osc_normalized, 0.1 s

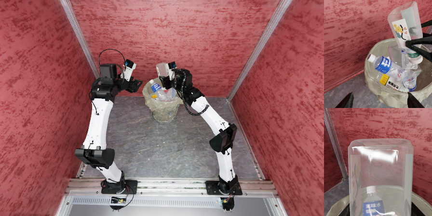R 531 50 410, 81 57 -13, 57 -82 1, 55. L 444 206 441, 78 -49 -40, -54 -84 -3, 59. Camera -126 68 903, 63 -1 -77, 1 -100 1

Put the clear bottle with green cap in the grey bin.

[0.006, 0.012, -0.009, 0.003, -0.008, 0.000, 0.68, 0.000, 0.005, 0.000, 0.004, 0.005, -0.002, -0.31]
